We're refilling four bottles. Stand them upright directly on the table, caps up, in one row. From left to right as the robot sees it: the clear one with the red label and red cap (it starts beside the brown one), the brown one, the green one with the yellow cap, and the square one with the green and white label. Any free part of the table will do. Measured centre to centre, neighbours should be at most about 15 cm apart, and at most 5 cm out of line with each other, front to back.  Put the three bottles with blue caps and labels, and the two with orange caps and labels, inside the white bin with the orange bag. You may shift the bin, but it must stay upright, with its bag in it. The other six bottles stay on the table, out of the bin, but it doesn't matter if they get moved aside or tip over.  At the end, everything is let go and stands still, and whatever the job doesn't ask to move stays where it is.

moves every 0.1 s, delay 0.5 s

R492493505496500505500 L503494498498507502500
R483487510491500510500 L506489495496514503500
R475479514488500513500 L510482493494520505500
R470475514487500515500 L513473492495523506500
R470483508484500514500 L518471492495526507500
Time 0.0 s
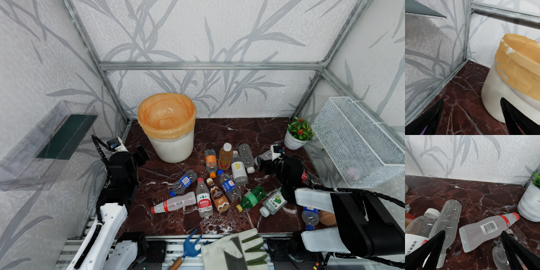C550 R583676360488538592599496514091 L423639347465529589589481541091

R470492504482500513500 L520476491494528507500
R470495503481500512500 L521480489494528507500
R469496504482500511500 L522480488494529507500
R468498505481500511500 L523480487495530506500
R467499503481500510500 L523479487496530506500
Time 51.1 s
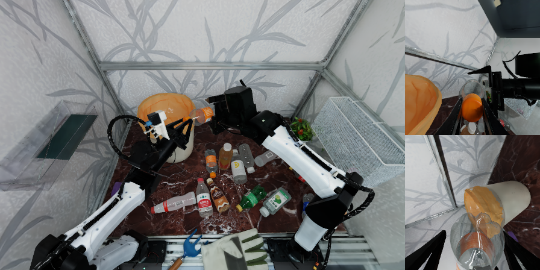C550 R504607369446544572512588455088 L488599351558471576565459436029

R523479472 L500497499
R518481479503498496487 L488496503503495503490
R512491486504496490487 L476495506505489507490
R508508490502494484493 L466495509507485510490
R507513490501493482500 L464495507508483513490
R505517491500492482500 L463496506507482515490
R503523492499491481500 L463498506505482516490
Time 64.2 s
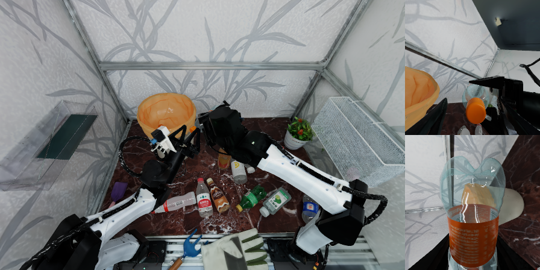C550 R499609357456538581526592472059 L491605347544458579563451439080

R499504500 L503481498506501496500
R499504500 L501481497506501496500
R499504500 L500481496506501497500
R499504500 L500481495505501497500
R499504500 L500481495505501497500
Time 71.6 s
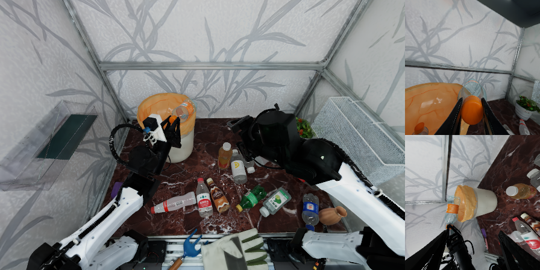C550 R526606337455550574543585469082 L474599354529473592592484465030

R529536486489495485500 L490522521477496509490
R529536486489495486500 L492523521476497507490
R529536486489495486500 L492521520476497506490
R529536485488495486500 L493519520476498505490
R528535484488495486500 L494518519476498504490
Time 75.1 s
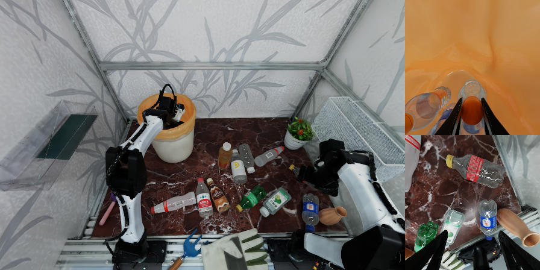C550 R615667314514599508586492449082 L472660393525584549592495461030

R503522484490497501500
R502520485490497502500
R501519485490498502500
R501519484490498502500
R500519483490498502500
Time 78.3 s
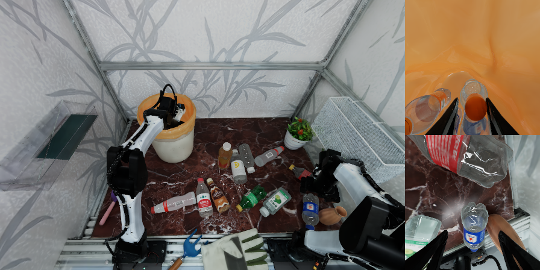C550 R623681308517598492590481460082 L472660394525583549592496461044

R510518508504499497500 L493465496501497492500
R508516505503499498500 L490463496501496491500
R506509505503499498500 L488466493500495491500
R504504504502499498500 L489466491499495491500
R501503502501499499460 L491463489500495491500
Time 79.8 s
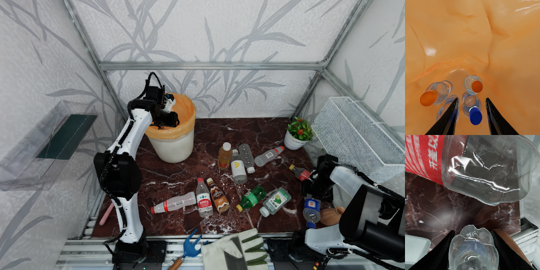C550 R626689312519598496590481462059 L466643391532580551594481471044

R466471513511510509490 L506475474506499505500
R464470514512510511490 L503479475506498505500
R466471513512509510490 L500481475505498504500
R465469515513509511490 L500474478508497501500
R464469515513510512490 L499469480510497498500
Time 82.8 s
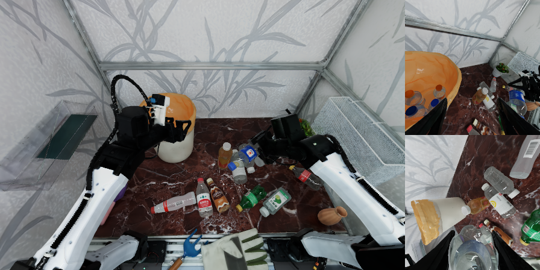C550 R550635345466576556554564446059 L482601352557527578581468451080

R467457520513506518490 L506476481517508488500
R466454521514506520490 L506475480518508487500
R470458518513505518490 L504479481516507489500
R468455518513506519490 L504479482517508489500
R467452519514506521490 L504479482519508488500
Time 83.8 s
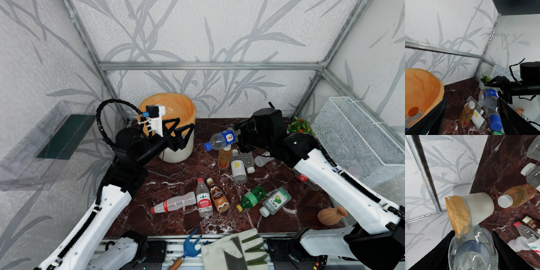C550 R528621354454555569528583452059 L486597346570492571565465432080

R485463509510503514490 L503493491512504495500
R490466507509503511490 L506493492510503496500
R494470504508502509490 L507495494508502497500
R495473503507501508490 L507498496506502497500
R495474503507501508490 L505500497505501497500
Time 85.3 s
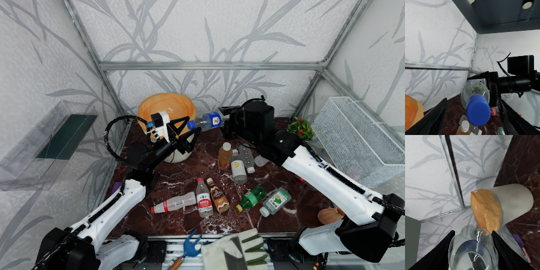C550 R515605361447531579502594465059 L493596344575465556551476417080

R501503500 L498496497
R500503499 L499496497
R500503499 L499496497
R500503499 L499498498
R500503499
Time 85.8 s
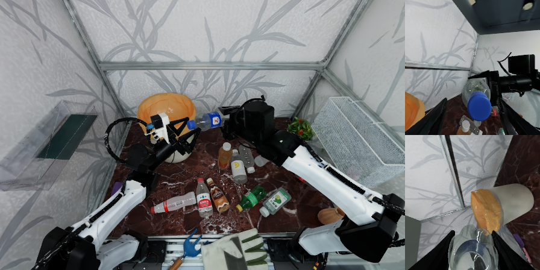C550 R515605361447531579502594465059 L493597344574464557552475418080

R500503499
R500503499
R501503500
R500503499
R500502499 L501501500499500501460
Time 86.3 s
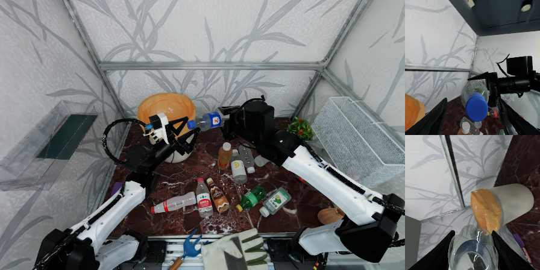C550 R515605361447531579502594465059 L492596344573463557552477418080

R500502500 L501501500499501501460
L501501500499501501460
L500501501499500500460
L500501502499500500468
L499501502499499500472
L499501502499499500472
L499501502499500500472
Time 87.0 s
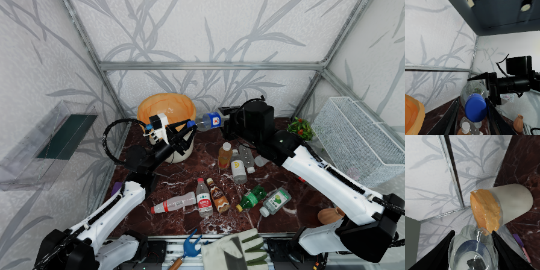C550 R515606361448532579502593464059 L493596343574463556551477417037

R500500500500500500530 L500501502
R500500500501500500530 L500501502
R500500500501500500525 L500501502
hold
R500498500 L499497500
R500497500 L499497500
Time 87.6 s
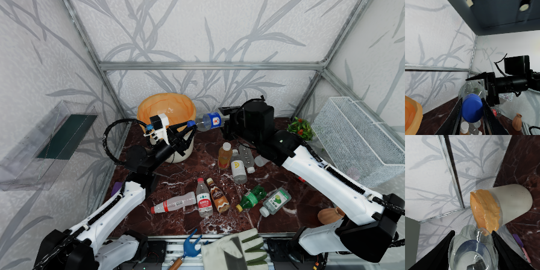C550 R515606361448532579502593464059 L493596343574463556551477417029

R508493489 L499497500
R516488476 L500497500
R524483465 L500497499
R520480470 L500497499
R513485476501497496465 L489495505503492501490
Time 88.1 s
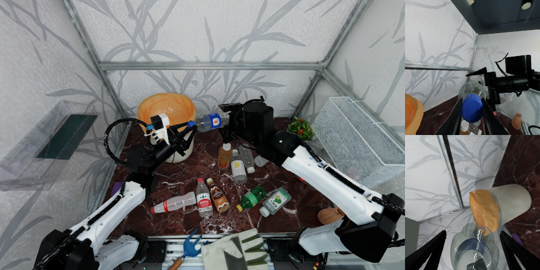C550 R515607360448532579503593464087 L493597343574464556551476417029

R506498482500495489465 L478493511504485502490
R500510484498492484482 L469492515505478503490
R498509483499490483500 L464490515506475504490
R495511484498489483500 L463491514505474506490
R493516485497488483500 L462494515504473507490
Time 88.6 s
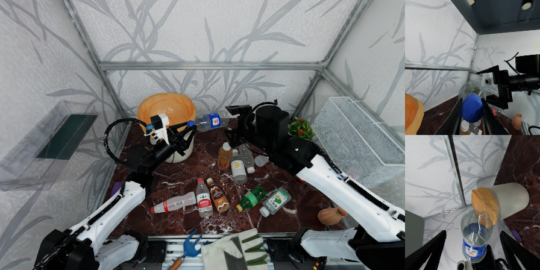C550 R521601353446529579501594466079 L493597343574464557552476418029

R490522487495488482500 L461497516501473508490
R489527488494488482500 L461498516500473509490
R489529488494488482500 L461500515498474510490
R490528487494488482500 L461503513497474511490
R490526488495488483500 L462509513494475512490
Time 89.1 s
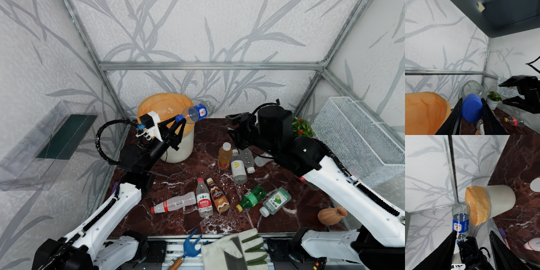C550 R521604348445538575519592466053 L481595349559463572571482432029

R490525488495488484500 L463513513492476512490
R491526489495488484500 L467520512488479513490
R491526489494489484500 L471525510484482513490
R491526489494489484500 L480530510480488511490
R491526488494489484500 L487533511477492510490
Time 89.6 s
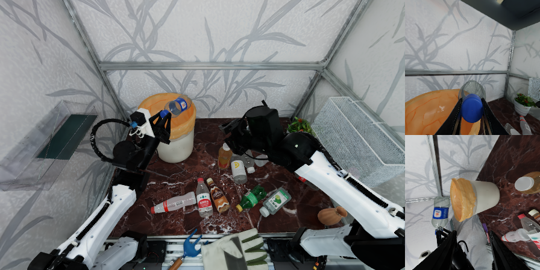C550 R517614344445553564541584465053 L467595355536468588590490459029

R492527488494488485500 L495530518475495508490
R493526488494488485500 L500531526473498508490
R493526489494489485500 L503531528471499507490
R492526489495489485500 L505531524469500506490
R492526488495489485500 L507527516469501503490
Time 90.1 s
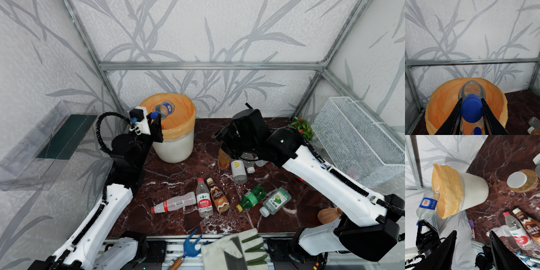C550 R513624342448567553559573467053 L456602361518487597598497481029

R494527488494489485500 L509524510469502501490
R494526489494489485500 L513523511473504498490
R495526490494489485500 L517523515476506496490
R495527488494489485500 L515530519478506499490
R495527488494488485500 L512534521480506502490
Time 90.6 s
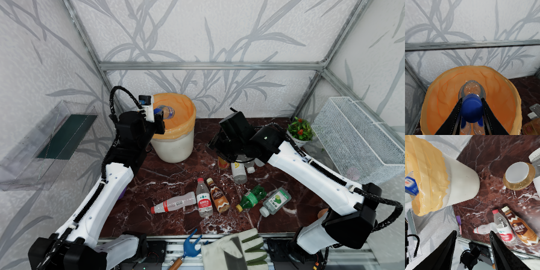C550 R510634339453578542574560472053 L457607373516518597599499484029

R496527488494488485500 L508537519482506506490
R496526488495489485500 L504537517483506509490
R497527488495489485500 L503536515485507512490
R497527488495489485500 L502536515486508513490
R498527490495489485500 L504538512487511516490
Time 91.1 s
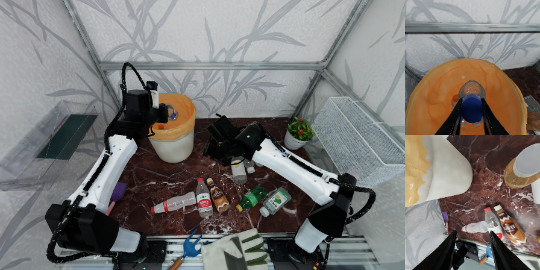C550 R506644337461586532586547479053 L460611383517542589598494484029

R499527490495489484500 L506540511488513517490
R501528490495489484500 L507541509489516517490
R501528490495489484500 L508540508489518515490
R502528490495489484500 L506540508490518511490
R502528490495489484500 L503539508490519507490
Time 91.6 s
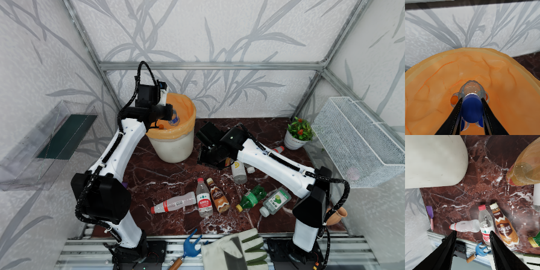C550 R502654334470593522594533490053 L461623393517558579598501479029

R503528490496489484500 L500540506489518504490
R504528490496489484500 L499540506489519501490
R506526491496490484500 L502539503489519500490
R506523492496491485500 L506535499490518499490
R508519492496492486500 L508530496491517498490
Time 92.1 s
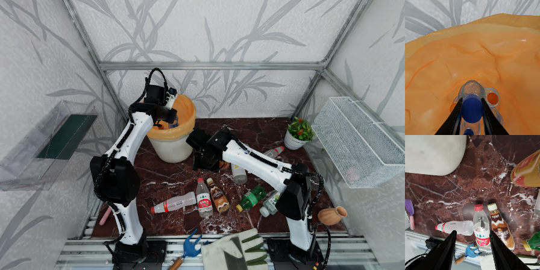C550 R500663333479597515598521500053 L463636399517569570592514464029

R509513492497494489500 L509520494493513498490
R510511493497496491500 L508516494494511497490
R510510494498498492500 L507515494494510497490
R509512494498499492500 L507516494494510497490
R509514494498499492500 L506518494494509497490
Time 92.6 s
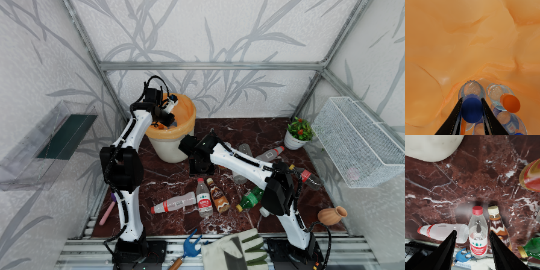C550 R497674331490599510599509513053 L460651404526577558583512446029

R509516494497499492500 L506519493494509497490
R509517493497499493500 L506518493494508497490
R509518494497499493500 L506516494494508497490
R508515494498499493500 L506513494495507498490
R507511495498499494500 L506510493495506498490
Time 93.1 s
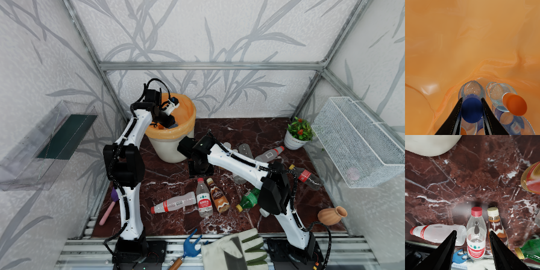C550 R498676331493599509598506517053 L461655405533579552578509438029

R507510495498499494500 L506508492495505498490
R508510494498499493500 L506507492496504497490
R508510494498500493500 L506508493496503497490
R508510494498500493500 L506509492496503498490
R508508494497500494500 L505509493496503498490
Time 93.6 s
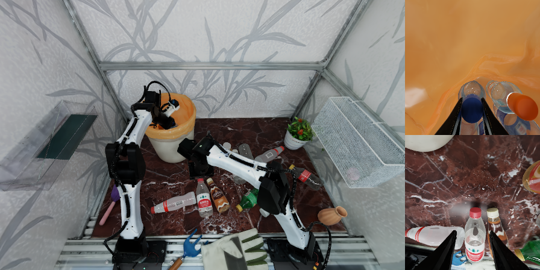C550 R498678331494599508598504517053 L460659405536580549575507434029

R507504495498500496500 L503509494496502499490
R505500497 L502508495496501499490
R503498499 L501506497
R502498499 L501503498
R501498499
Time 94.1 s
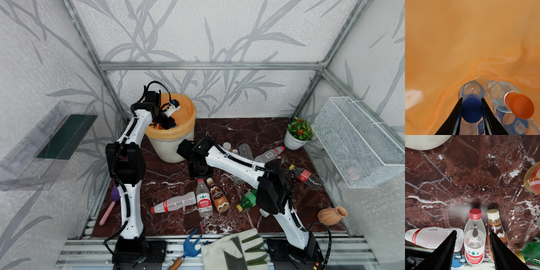C550 R498680331496600508598502518053 L461659405538580547573506432029

R500498499
R500498499
R500498500
R500498500
R499497500
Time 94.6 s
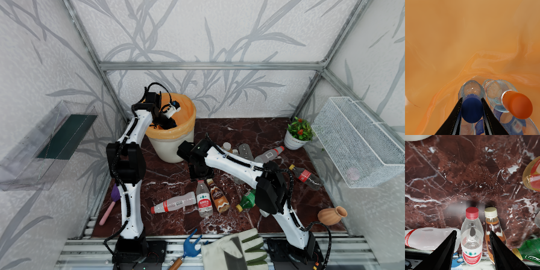C550 R500681330499600506598499518053 L462661404539581544572503431029

R499496500
R498496501
R498496501
R497511502 L500501500500500500516
R495526504 L500501500500500500516
R494539505501499502500 L499501500500500500514
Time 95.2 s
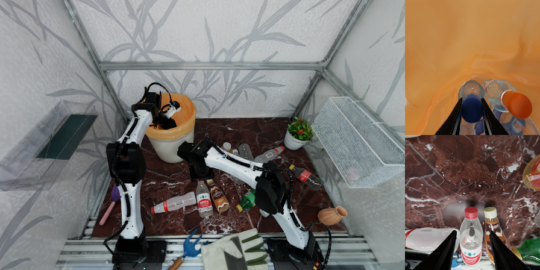C550 R500682329500600506598499518053 L462661403539581544572503431029

R491533507502499503500
R490530508502499503500 L497491499
R489529509502499503500 L494484495
R492529507 L492473491501493501500
R495529505 L491461487501486501500
R497525504 L491449485502480502500
R498520503 L493438483504478502500
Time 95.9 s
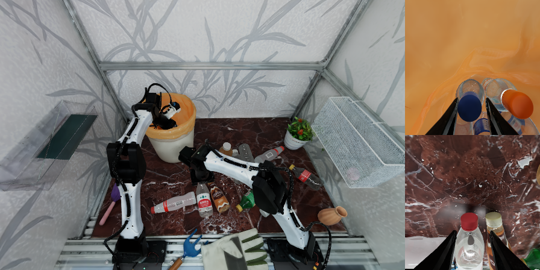C550 R501690329500600506598499518053 L462662403539581543572501431043

R500517502499499499460 L494435483507477501500
R500516501499499499460 L498439482507478501500
R501503500499499499467 L498445480507479500500
R502489500499499498472 L496448481507479499500
R502477500498498500472 L493450478507480498500
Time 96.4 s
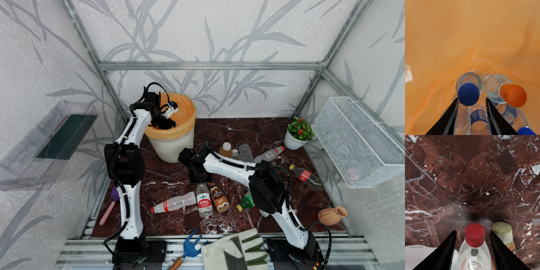C550 R498694331497600508598501518053 L459658400533584543580499440043

R501466500497496502472 L492449478508481498500
R501461499497494503490 L493449474509483498500
R501456497497491504490 L494450473510485498500
R498454498501487504490 L494452470510487498500
R494452499505482504490 L493454469510488498500
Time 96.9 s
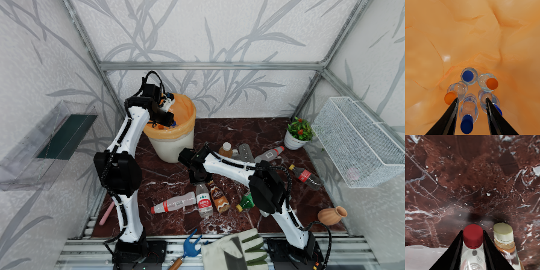C550 R498693331497600508598502519029 L459642393521582552592502460043

R490453500509479504490 L491456468510490498500
R487453502512477504490 L491458467510491499500
R484454502515477504490 L491460467510493499500
R483455503517477504490 L491461466511494499500
R482455505520478505490 L490463465511495499500
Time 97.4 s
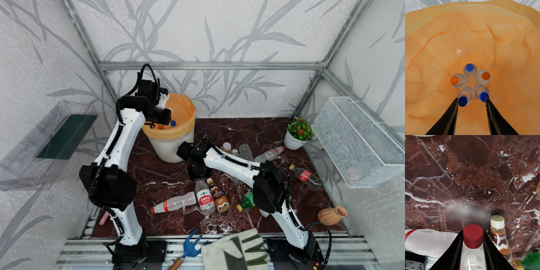C550 R497684331494600506596503529029 L458630384514579559597500477043

R479454509522479506490 L489464465512496499500
R476454512524481508490 L488465465513497499500
R475457513525482508490 L488466465514497499500
R474460514526484508490 L488466467516497499500
R471460515527486508490 L486465469517497499500
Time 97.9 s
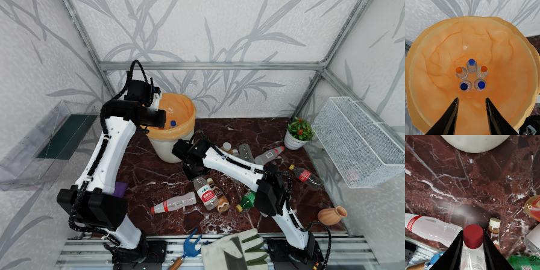C550 R492676331491598516584499554029 L455620372511575565599500484043

R469459515529488510490 L486466469518497498537
R468457515530490511490 L486467469519498498537
R469455515531493513490 L487468468520498498520
R467451516532495516490 L488468468521499499500
R467451515532498518490 L489468469523499499500
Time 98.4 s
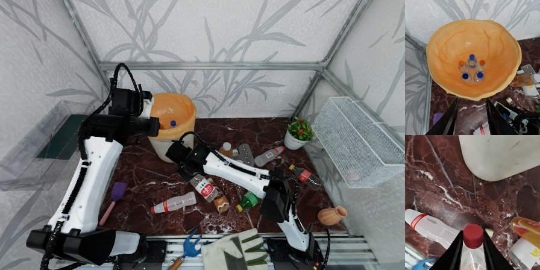C550 R485668334482592535569486571029 L452613357511570571599499486043

R466449514531500519490 L490469469523499500500
R466448512531503522490 L494473480519500500500
R468448511530505523490 L497475491515501501500
R472451508528507525490 L499480501511501501500
R473452506527509528490 L499486503508501501500
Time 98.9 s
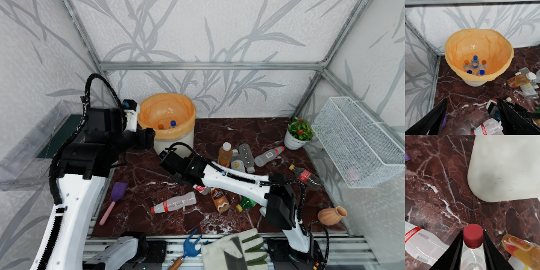C550 R476666336472577557560467573029 L447607343509558581599499490080

R475457504524511530490 L499487502508500501500
R477463501522512530490 L499487501508500501500
R480473500519512530490 L499487500507500501500
R484482498517512530490 L499487498506500501500
R488485498515512530490 L499491498504500500500
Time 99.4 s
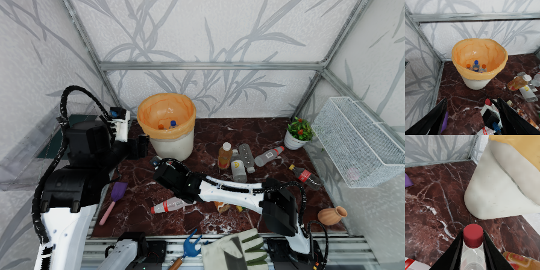C550 R465661338463552577565455561029 L445603336509548587600499490080

R489483497514512532490 L499496499
R492480496512511534490
R495479496511510534490
R497476498508508529490
R499474499507506525490
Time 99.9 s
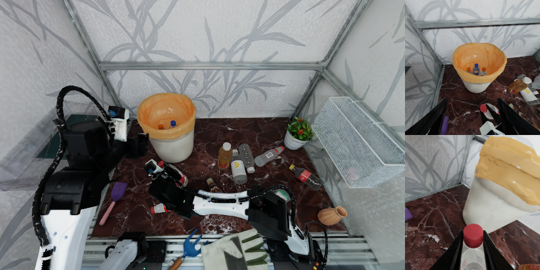C550 R457656337462524589580461545029 L445601337509543590599500490080

R500476500506504522490
R500482499505503520490
R499490498504503518490
R498491497503502514490
R497488497503501511490
